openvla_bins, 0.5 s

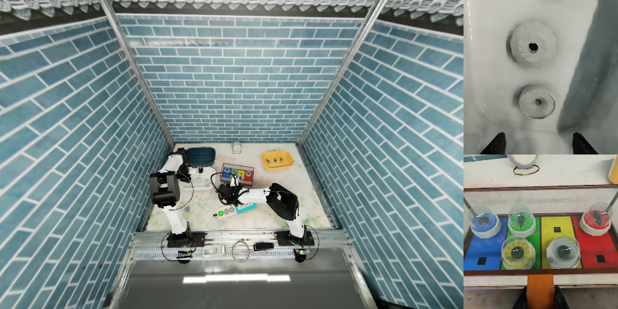R 28 189 915, 16 -34 93, 98 14 -11, 20. L -302 164 927, -1 63 78, 19 76 -62, 57. Camera 891, 1 -63 -77

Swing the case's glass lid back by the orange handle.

137 63 125 103 124 129 44 128 128 128 128 128 128 157
